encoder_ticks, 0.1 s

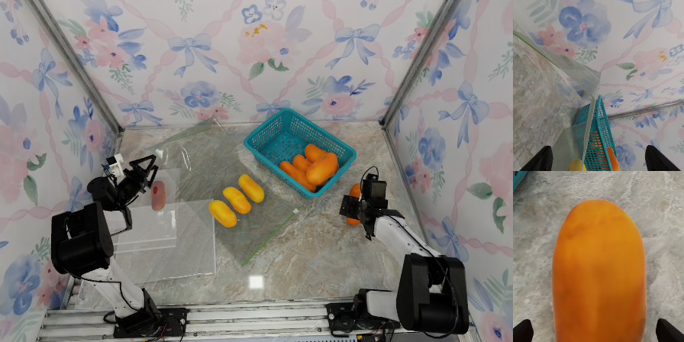R joints -6 78 37 -14 7 9, 323 -357 54, 54 -17 -82, -30 -95 0, 89. L joints 21 109 43 65 54 -73, 453 332 159, 84 -55 -1, -14 -22 97, 74. Camera -85 -2 918, 55 -1 -84, -3 -100 -1
1981,2940,2467,1885,2128,2154,89,2287,3291,2533,2782,2664,1213,74

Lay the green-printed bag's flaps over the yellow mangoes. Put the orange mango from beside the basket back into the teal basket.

1967,3046,2460,2038,2135,2153,90,2273,3330,2617,2729,2653,1191,75
